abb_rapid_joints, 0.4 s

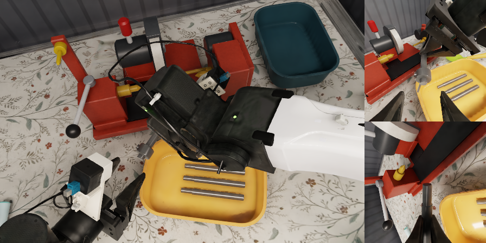R joints 48 93 70 -27 15 91, 319 -4 160, 59 30 -75, -52 -56 -64, 12. L joints -42 53 16 22 1 3, 239 81 166, 70 -66 -27, -70 -72 -4, 51. Camera 61 -12 625, 48 -4 -88, -22 -97 -8
T_ROB_R: MoveAbsJ [48.0,93.5,70.2,-26.6,15.0,91.2], vmax, fine, tool0;
T_ROB_R: g_MoveTo 12.2;
T_ROB_L: MoveAbsJ [-42.4,53.0,15.7,22.0,0.6,2.9], vmax, fine, tool0;
T_ROB_L: g_MoveTo 51.2;

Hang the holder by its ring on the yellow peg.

T_ROB_R: MoveAbsJ [48.4,91.1,69.7,-25.1,15.6,91.4], vmax, fine, tool0;
T_ROB_R: g_MoveTo 0.0;
T_ROB_L: MoveAbsJ [-42.4,51.5,16.2,21.9,0.7,0.3], vmax, fine, tool0;
T_ROB_L: g_MoveTo 50.4;
